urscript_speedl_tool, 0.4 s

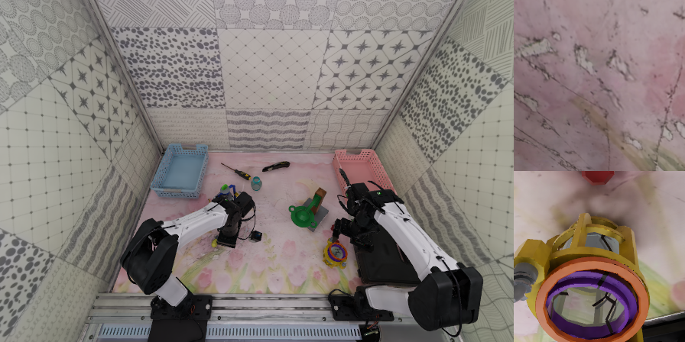R 315 746 281, -13 98 -14, 91 6 -42, 79. L -96 822 339, -7 99 9, -20 7 -98, 60. Camera 886, 1 77 63, 100 -1 0

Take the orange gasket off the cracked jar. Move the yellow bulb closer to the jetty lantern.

speedl(in_tool([0.000, 0.000, 0.000, 0.00, 0.00, 0.00]), a=5) # right
rq_move(42) # right
speedl(in_tool([-0.042, -0.003, 0.009, -0.05, -0.20, 0.07]), a=5) # left
rq_move(74) # left
